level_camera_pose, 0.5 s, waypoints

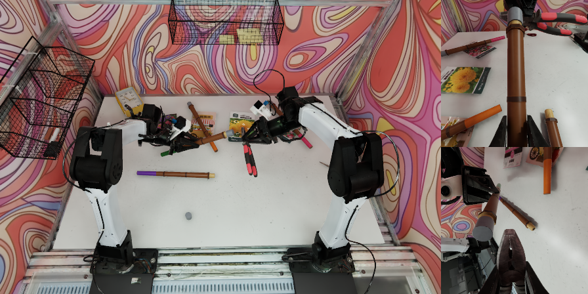R 94 678 498, -84 55 -5, 52 82 22, 25. L -85 731 519, 96 29 -1, -1 1 -100, 19. Camera 854, 1 82 57, 100 -1 0
R524669375416555495552582522025 L479683380596529499499501400019

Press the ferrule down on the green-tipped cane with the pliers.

R517664376411544493541587527000 L478683380596529500500500400000
